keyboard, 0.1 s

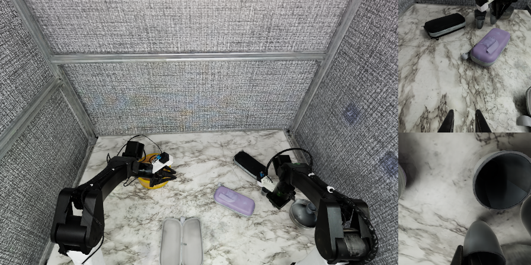R 324 810 364, 0 100 -2, 81 1 58, 6. L -104 721 447, 89 45 12, 14 -2 -99, 21. Camera 864, 0 72 69, 100 -1 0

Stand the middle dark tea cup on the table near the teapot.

R> f3 x6
